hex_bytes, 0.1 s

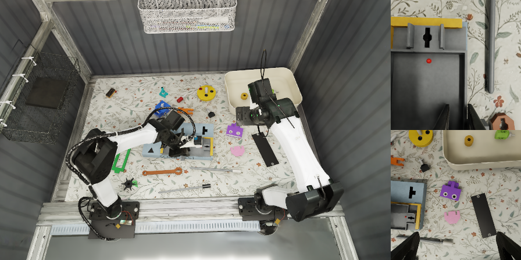R 194 708 464, -1 87 50, 100 0 3, 93. L -59 907 412, 49 87 -5, -5 -3 -100, 19. Camera 959, -2 86 50, 100 3 0

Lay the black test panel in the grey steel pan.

7C58728F97C56F67700008338127487EB808827CBA
